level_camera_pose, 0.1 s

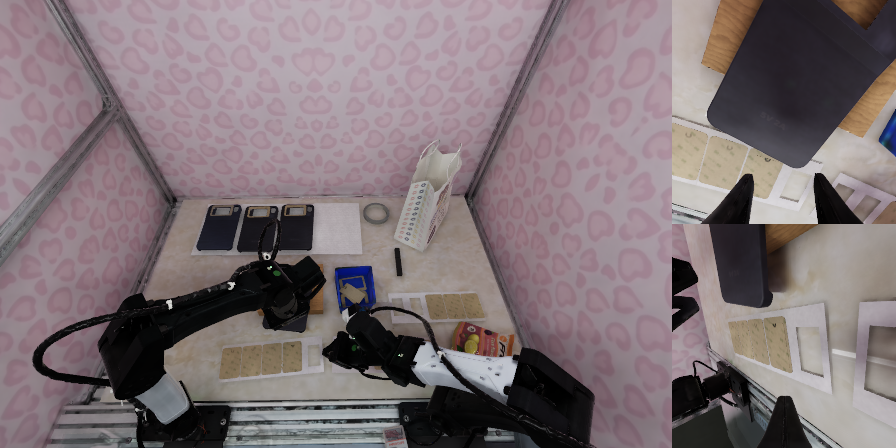R -27 815 258, -73 65 20, 66 75 -7, 0. L -126 788 343, -2 98 18, 88 -6 46, 46. Camera 890, 0 77 64, 100 0 0
R493704314427565520566575493000 L469697336498598518588494546046

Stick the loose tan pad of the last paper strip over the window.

R489707308421559515558581488000 L471706322501596527599495511046
